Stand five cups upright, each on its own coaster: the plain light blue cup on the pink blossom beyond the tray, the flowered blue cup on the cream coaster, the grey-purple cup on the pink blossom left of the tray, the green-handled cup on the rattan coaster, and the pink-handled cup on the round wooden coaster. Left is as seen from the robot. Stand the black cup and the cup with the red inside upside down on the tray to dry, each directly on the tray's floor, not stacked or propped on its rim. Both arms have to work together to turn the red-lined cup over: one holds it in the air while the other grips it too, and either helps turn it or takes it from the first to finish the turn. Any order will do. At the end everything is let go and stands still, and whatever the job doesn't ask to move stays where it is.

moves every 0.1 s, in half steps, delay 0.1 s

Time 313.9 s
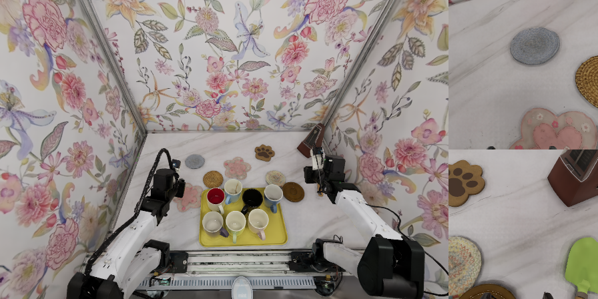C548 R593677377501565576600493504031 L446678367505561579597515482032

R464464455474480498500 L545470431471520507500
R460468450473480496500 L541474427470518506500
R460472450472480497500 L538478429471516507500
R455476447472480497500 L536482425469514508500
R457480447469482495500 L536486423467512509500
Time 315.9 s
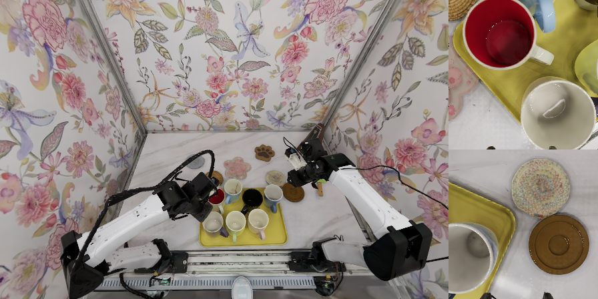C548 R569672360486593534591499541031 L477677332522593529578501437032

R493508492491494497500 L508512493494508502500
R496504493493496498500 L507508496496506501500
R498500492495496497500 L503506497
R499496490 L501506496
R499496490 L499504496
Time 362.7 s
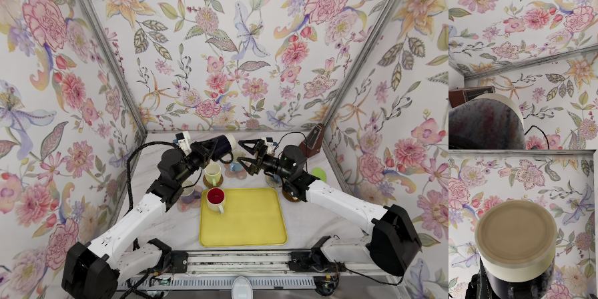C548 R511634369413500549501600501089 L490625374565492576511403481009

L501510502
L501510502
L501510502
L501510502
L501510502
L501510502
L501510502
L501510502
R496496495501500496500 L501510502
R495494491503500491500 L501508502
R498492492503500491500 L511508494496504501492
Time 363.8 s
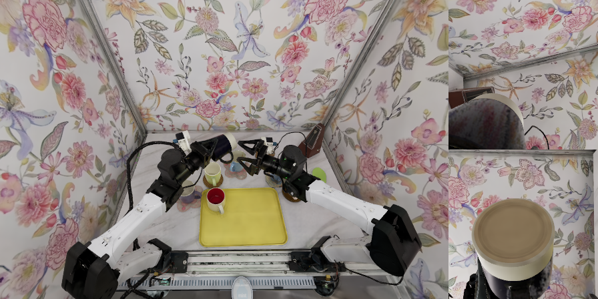C548 R510634368413501549502600501089 L490625374565492576511403480009

R501484497503502495500 L519508487496506501492
R504474501 L534506476496512501492
R504466501507502502500 L544506469498516501492
R504464501508502504500 L532504477498512501492
R504464501508502504500 L529504478498510501492
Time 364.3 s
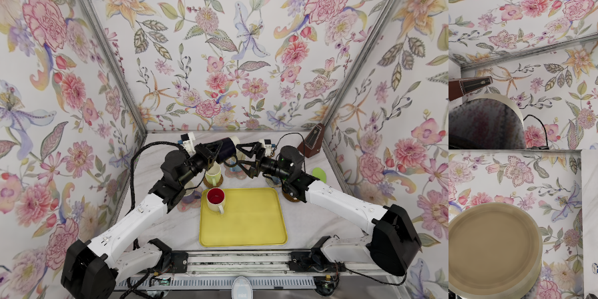C548 R509637368413506548507600500089 L495625371569493572510403480009

R504468499506502504500 L527504479498510501492
R504478499 L529502478498512501492
R504488499 L523502482498510501492
L517502486498506501492
L517502486498506501492
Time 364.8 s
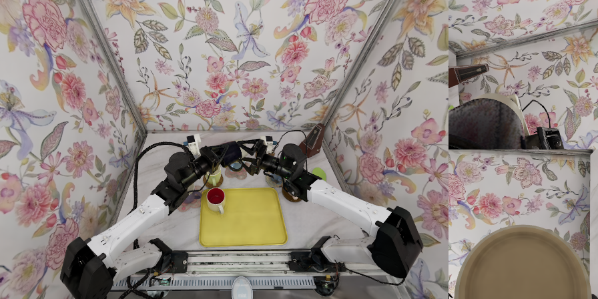C548 R510633368413503549505600503089 L500625367574493567509403480009

L516502484498506501492
L516502484498506501492
L511500488
L510500491498504501492
L508500491
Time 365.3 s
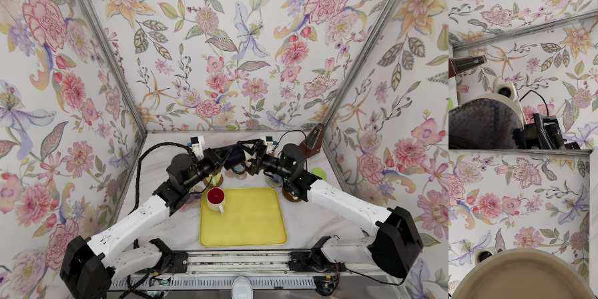C548 R510633368413503549505600503089 L503625365576493564509403479009

L506500494
L503500495
L499498498
hold
R500500500500500500460
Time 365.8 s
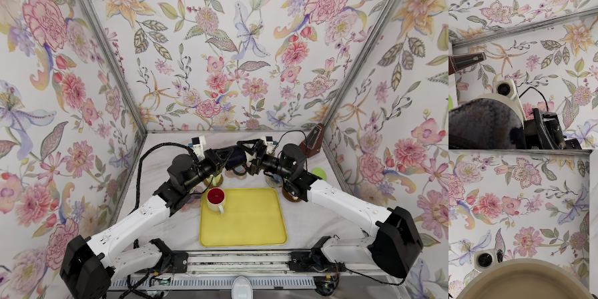C548 R510633368413503549505600502089 L504626364577493563509403479009

R500500500500500500460
R499494498503500501460
R499494498503500501460
R500494500503500501460
R500494500
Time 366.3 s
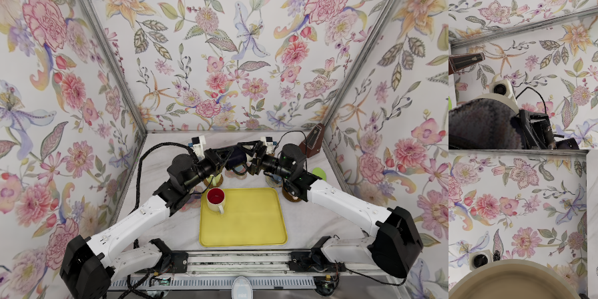C548 R510634368413505549506600501077 L504625364577493563508403479009

R499494498
R499494498
R500494500
R500494500
R500494500
R500494500
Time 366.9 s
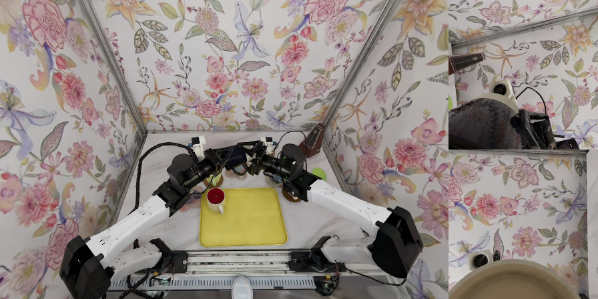C548 R510634367413505549506600501077 L504625363577493563508403479009

R500496500
R500496500
R500496500
R500496500
R501496502
R501496502
R500496500 L501502502499502498532
R501496502 L501504502499502498532
R500496500 L502504499500502500524
R499496498 L506510498
R499496498 L506512500
R499496498 L504512501
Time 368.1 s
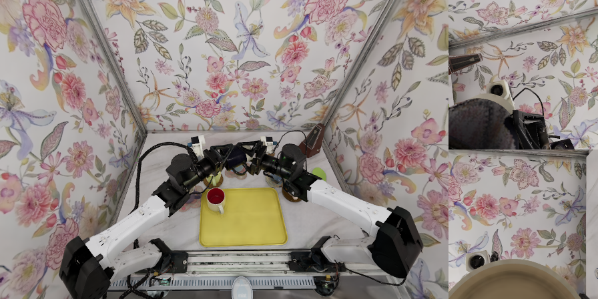C548 R510634368413505550507600503077 L504624363577492563507403479040

L504512501
R507496502 L497514497
R516496505 L488514496
R533496512 L475514489
R545494517 L461518483
R552502512506496492490 L467528481496504512500
R551510500511490484490 L480538485491508524500
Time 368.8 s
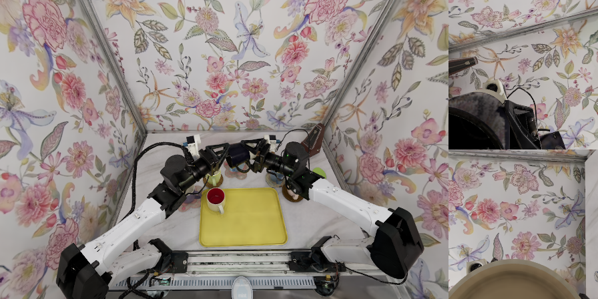C548 R515633371414504551506600502077 L500621362576488564505403476040

R546530485520484470490 L495548491487510538491
R543550477523482461490 L501548496486512547491
R539570472522482453490 L503536495488514548495
R534586470522482451490 L503540495489514550500
R529596465521482449490 L503554495486514553500
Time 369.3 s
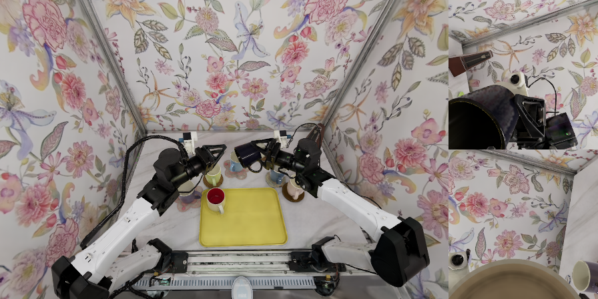C548 R524635372414510549521596519077 L497620361580501561520405476032

R524602463521482449490 L502560493485514556500
R518602458523482448490 L499560492485514556500
R513602458523482448490 L494562489486514553500
R509600457524484450490 L492568488486514553500
R506602460524486450490 L491572486484514554500
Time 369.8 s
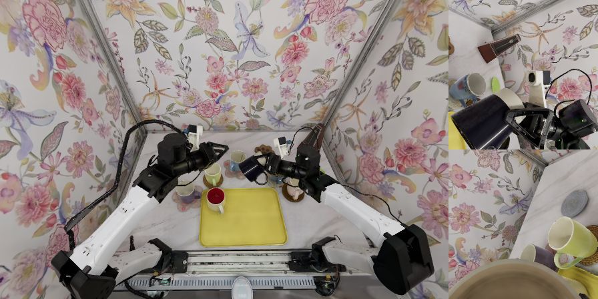C548 R528649367415526546545581538077 L498623361580524555544413475032

R500602460524486450490 L492578484484514554500
R498602461524486450490 L492580482486514553500
R496600463524488450490 L491590480486512553500
R497600465526490450490 L491592480488512552500
R496598468526490450490 L491596480488512554500
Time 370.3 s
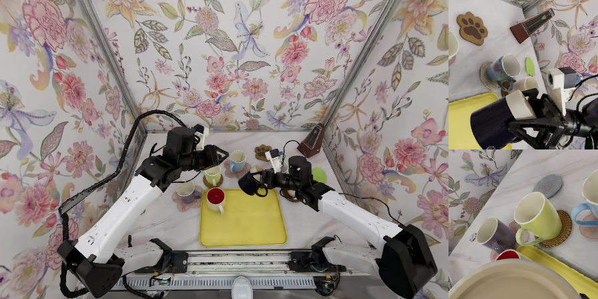C548 R527665360421540546561558555077 L497631360574547549563427474032

R497594472526490450490 L490596482488510554500
R497590478528492451490 L490594482490510554500
R499584484527492453490 L488588483490510552500
R501570491520496464490 L485570486492506540500
R506562498517496467490 L483554487492504534500
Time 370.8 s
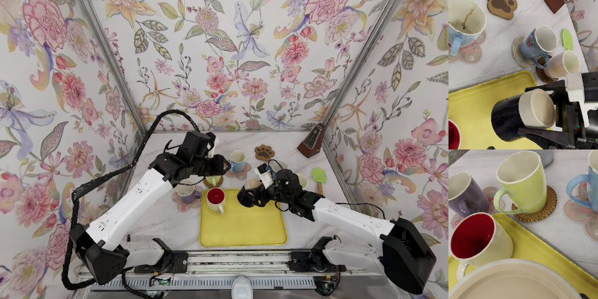C548 R524680354430553548568529567077 L499644358562566542578445471032

R506552500516498472490 L483544487492504528500
R501550497517496474490 L485540486492504526500
R503548495513496475490 L486540488491504524500
R505540496506498481490 L486534488490502520500
R508534498505498484490 L486528488491502518500
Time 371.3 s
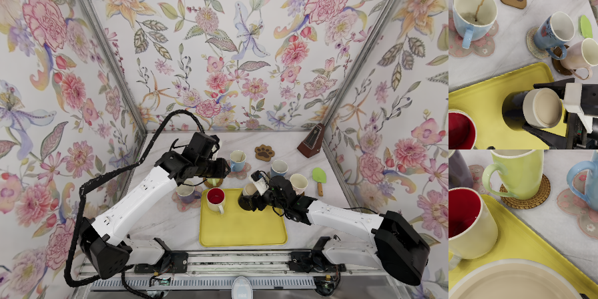C548 R523687353436557552569511572077 L498648357556572540583454469032

R506534498504498486490 L487524487492502513500
R504540494503496484490 L487524485492502513500
R506544492503496482490 L489524485491500511500
R506544492503496482490 L489524485491500511500
R506536494502498487490 L490522489492500509500
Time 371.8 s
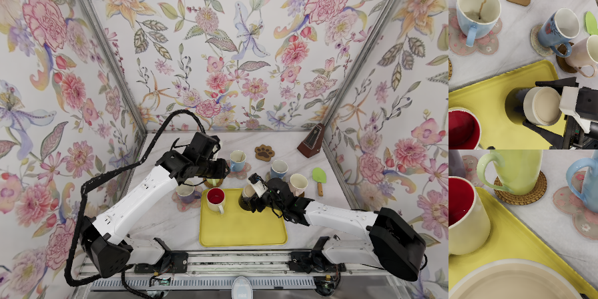C548 R523690354439558554568503573077 L498649357554574540584456468032

R507530496501500489490 L491516492494500506500
R507524496498500492490 L494512496496500506500
R507522496496500493490 L497508499
R506524494496500493490
R506524494496500493490
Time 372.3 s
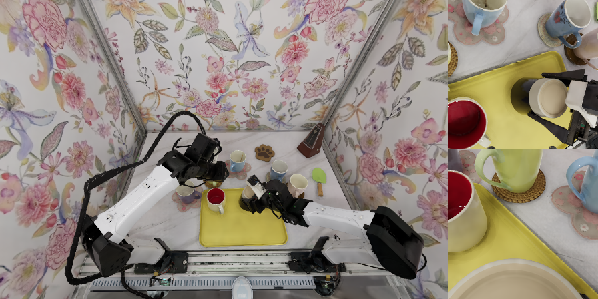C548 R523691354440558555568499573077 L496652356551578537586459470032

R506522494496500493490 L501494502
R504516494496500495490 L501494502
R503508495 L500494500
R503506495 L500496500
R503506497
